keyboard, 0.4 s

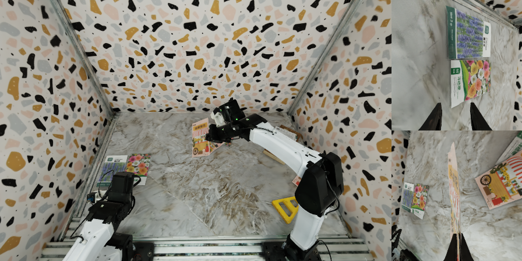R 63 603 460, -55 77 32, 83 51 22, 4. L -288 703 268, -34 74 58, -2 -62 79, 34. Camera 795, 1 77 64, 100 -1 0

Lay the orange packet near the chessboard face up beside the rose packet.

R> a46 f4 s4 k2 j7 x4
